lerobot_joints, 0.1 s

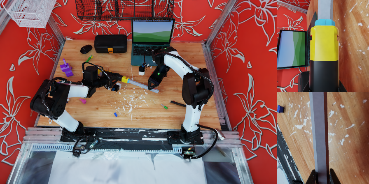R joints 24 112 91 -77 -28 -40, 272 -102 106, -31 38 -87, 80 -39 -46, 19. L joints -15 94 32 34 35 90, 352 106 88, 55 -74 -39, -45 13 -88, 33. Camera -154 -33 869, 46 0 -89, 2 -100 1
{"right_j1.pos": 23.6, "right_j2.pos": 111.8, "right_j3.pos": 90.6, "right_j4.pos": -77.3, "right_j5.pos": -27.6, "right_j6.pos": -40.2, "right_grip.pos": 20, "left_j1.pos": -15.0, "left_j2.pos": 93.9, "left_j3.pos": 31.9, "left_j4.pos": 34.1, "left_j5.pos": 34.7, "left_j6.pos": 90.4, "left_grip.pos": 34}

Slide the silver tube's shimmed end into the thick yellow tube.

{"right_j1.pos": 26.5, "right_j2.pos": 113.8, "right_j3.pos": 93.8, "right_j4.pos": -74.1, "right_j5.pos": -30.2, "right_j6.pos": -36.7, "right_grip.pos": 16, "left_j1.pos": -16.1, "left_j2.pos": 93.9, "left_j3.pos": 32.1, "left_j4.pos": 34.9, "left_j5.pos": 35.7, "left_j6.pos": 89.2, "left_grip.pos": 21}
